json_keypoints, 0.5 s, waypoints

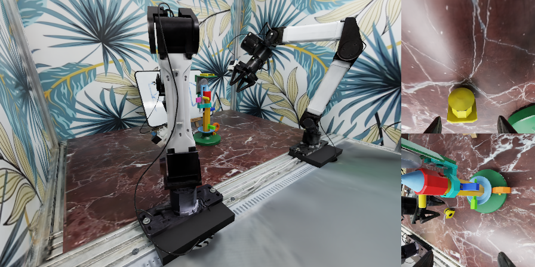R 275 -124 256, 30 57 -77, 15 -82 -55, 58. L 246 143 53, -8 -30 -95, 93 -37 4, 50. Camera -301 462 349, 77 -53 -36, -57 -82 0
{"right": {"points": [239.3, -192.2, 347.4, 269.4, -91.6, 277.2, 281.1, -155.9, 233.9]}, "left": {"points": [256.3, 178.6, 167.2, 278.8, 130.0, 54.3, 214.0, 156.1, 51.7]}}

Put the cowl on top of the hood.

{"right": {"points": [239.5, -192.0, 347.5, 269.5, -91.8, 277.1, 281.2, -155.3, 234.3]}, "left": {"points": [252.8, 172.6, 140.1, 273.7, 125.2, 26.3, 208.5, 151.2, 25.1]}}
